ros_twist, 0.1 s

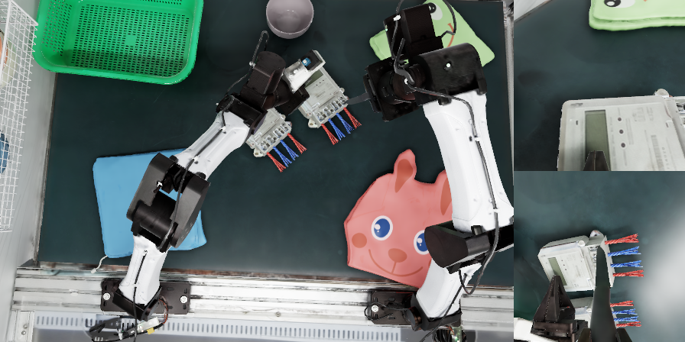R 434 -155 208, 19 11 -98, -89 -41 -22, 18. L 510 -40 64, 48 -67 -57, -82 -58 -1, 0. Camera 175 59 940, 13 1 -99, 4 -100 0

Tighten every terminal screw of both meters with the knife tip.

right_twist: {linear: {x: -0.033, y: -0.016, z: 0.134}, angular: {x: 0.06, y: -0.28, z: 0.01}}
right_gripper: {position: 0.000}
left_twist: {linear: {x: 0.000, y: 0.000, z: 0.000}, angular: {x: 0.00, y: 0.00, z: -0.03}}
left_gripper: {position: 0.000}
